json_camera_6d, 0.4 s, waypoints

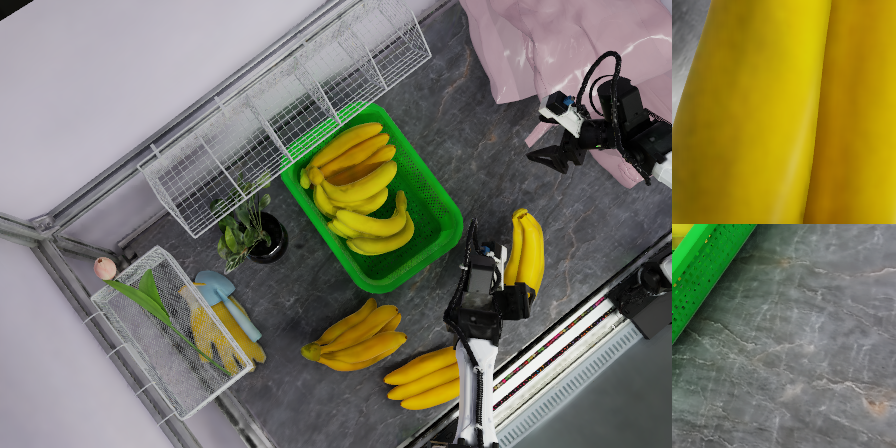R 403 -172 1433, -76 -3 65, 37 -85 39, 91. L 355 140 1432, 66 -10 75, 74 -6 -66, 62. Camera 1587, 0 -14 -99
{"right": {"position": [0.403, -0.172, 1.433], "rotation": [-0.542, -0.532, -0.651, 0.367, -0.846, 0.387], "gripper": 0.091}, "left": {"position": [0.355, 0.140, 1.432], "rotation": [-0.110, -0.993, -0.033, 0.744, -0.061, -0.665], "gripper": 0.062}}

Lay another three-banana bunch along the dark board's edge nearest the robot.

{"right": {"position": [0.403, -0.169, 1.433], "rotation": [-0.560, -0.519, -0.646, 0.327, -0.855, 0.403], "gripper": 0.091}, "left": {"position": [0.372, 0.197, 1.479], "rotation": [0.087, -0.982, 0.168, 0.599, -0.083, -0.796], "gripper": 0.021}}
